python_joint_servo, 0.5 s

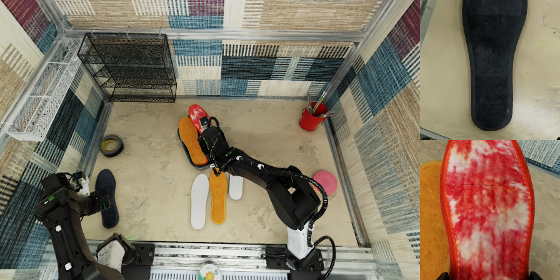R joints 42 115 76 4 19 3, 452 16 121, 79 26 -56, 40 -91 14, 57. L joints 41 57 45 -65 4 17, 148 414 123, 21 10 -97, 41 -91 0, 89. Camera -19 -8 910, 49 2 -87, 2 -100 -1
right.servo_j([0.726, 2.006, 1.332, 0.069, 0.327, 0.044])
right.gripper.move(0.057)
left.servo_j([0.712, 0.987, 0.781, -1.127, 0.077, 0.289])
left.gripper.move(0.089)

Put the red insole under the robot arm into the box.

right.servo_j([0.726, 2.076, 1.262, 0.202, 0.327, 0.040])
right.gripper.move(0.051)
left.servo_j([0.674, 1.123, 0.618, -0.821, 0.075, 0.264])
left.gripper.move(0.090)
